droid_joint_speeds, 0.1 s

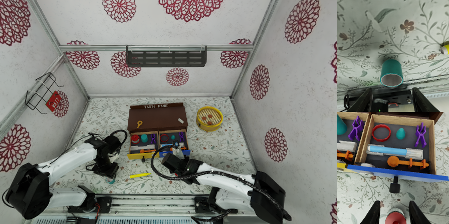R joints 60 66 35 -32 28 42, 195 -120 102, 63 13 -76, 20 -98 0, 39. L joints -28 76 43 -69 3 -13, 123 229 69, -19 5 -98, -26 -97 1, 57. Camera -139 -87 894, 64 1 -77, 0 -100 -1

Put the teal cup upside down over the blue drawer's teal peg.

[0.00, 0.00, 0.00, 0.00, 0.00, 0.00, 0.57, -0.03, 0.10, -0.15, 0.19, -0.02, 0.02, 0.38]
